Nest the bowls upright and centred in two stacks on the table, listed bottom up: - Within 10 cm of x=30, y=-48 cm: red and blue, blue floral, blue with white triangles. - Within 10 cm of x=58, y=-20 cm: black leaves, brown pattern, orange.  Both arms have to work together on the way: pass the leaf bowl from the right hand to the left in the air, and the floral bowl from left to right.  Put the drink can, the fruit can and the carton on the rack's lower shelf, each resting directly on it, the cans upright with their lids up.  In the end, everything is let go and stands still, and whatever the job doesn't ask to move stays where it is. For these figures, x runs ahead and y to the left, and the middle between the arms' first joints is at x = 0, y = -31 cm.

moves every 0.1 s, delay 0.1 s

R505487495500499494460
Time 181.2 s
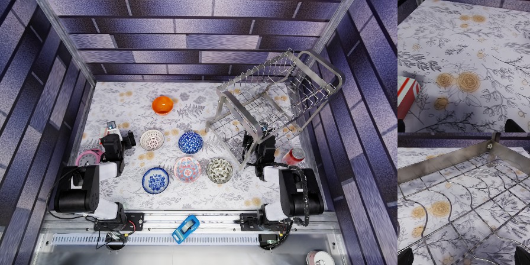C562 R573726370504542591600498496094 L410730370479547586597502523094

R510474490499497488460
R514464484499496483461
R517463480497496481481
R518473476493496479490
R518479473490497478500
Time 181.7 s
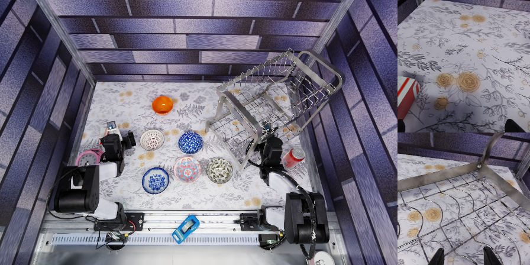C562 R577714366508537592599483498037 L410730370479547586597502523094

R520484469488497477500
R521487466486498477500
R522491463484499477500
R521494460483499477500
R522498457481500477500
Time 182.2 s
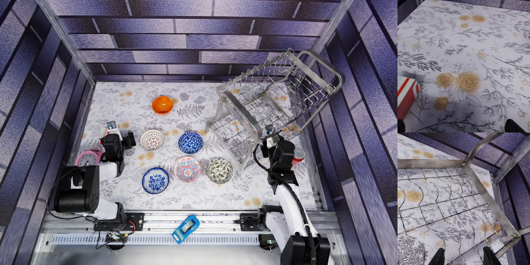C562 R585703353517543589589455505036 L410730370479547585597502523094

R523500454480500478500
R521503452478500478500
R520504451477500479500
R517507450475499480500
R516508448474499480500
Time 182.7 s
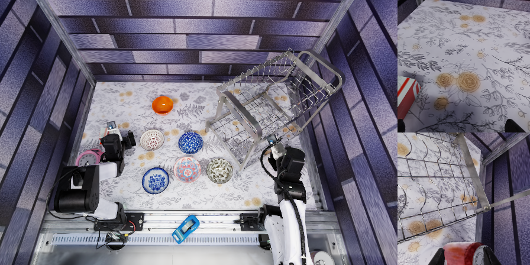C562 R592701339528552581577437514036 L410730370479547585597502523094

R512508449473498482500
R509509449472497483500
R506507452473496486500
R504506454474495487500
R500504459475493489500
